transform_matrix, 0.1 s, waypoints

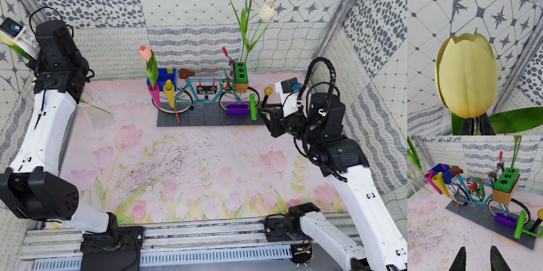R 284 -193 318, 77 51 -38, 48 -86 -16, 22. L 425 446 443, 51 85 -10, 85 -48 24, 4. Camera -117 2 858, 51 -2 -86, -5 -100 -1
right matrix: 0.412 0.482 0.773 0.284 0.058 -0.861 0.506 -0.193 0.909 -0.164 -0.382 0.318; gripper: 0.022
left matrix: -0.156 0.846 0.510 0.425 0.210 -0.476 0.854 0.446 0.965 0.240 -0.103 0.443; gripper: 0.004

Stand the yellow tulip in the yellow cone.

right matrix: 0.407 0.481 0.777 0.283 0.060 -0.862 0.503 -0.193 0.911 -0.158 -0.380 0.318
left matrix: -0.160 0.843 0.513 0.425 0.209 -0.479 0.852 0.446 0.965 0.243 -0.100 0.443; gripper: 0.003
